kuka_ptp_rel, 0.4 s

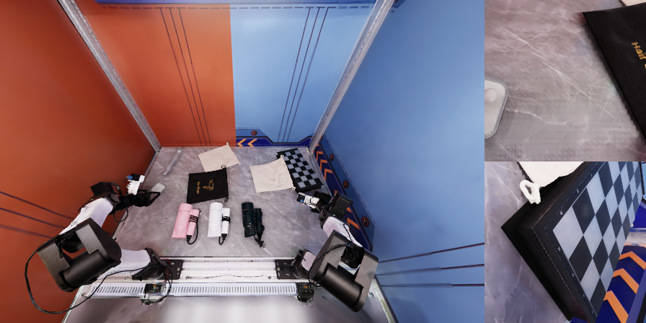R joints -37 74 26 9 -31 -99, 312 -433 88, 84 0 -53, 52 -23 82, 35. L joints 40 83 51 -35 46 40, 308 403 119, 67 -38 -64, -28 -92 26, 85. Camera -54 -64 793, 65 0 -76, 0 -100 -1

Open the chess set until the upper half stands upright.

R: PTP_REL {A1 -3.08, A2 7.11, A3 1.52, A4 7.71, A5 -5.56, A6 -5.51}
R: GRIP(36.0)
L: PTP_REL {A1 6.07, A2 3.42, A3 -3.65, A4 7.86, A5 2.22, A6 5.79}
L: GRIP(85.2)
